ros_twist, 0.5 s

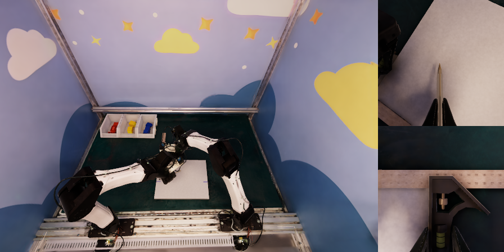R 363 32 28, 2 45 -89, 100 -4 0, 27. L 236 26 64, 32 -42 -85, -86 -50 -8, 7. Camera -156 -26 891, 67 -5 -74, -4 -100 3

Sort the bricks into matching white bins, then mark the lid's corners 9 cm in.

right_twist: {linear: {x: 0.000, y: 0.000, z: 0.000}, angular: {x: 0.00, y: 0.00, z: 0.00}}
right_gripper: {position: 0.000}
left_twist: {linear: {x: 0.024, y: 0.094, z: 0.031}, angular: {x: 0.48, y: 0.18, z: -0.49}}
left_gripper: {position: 0.000}
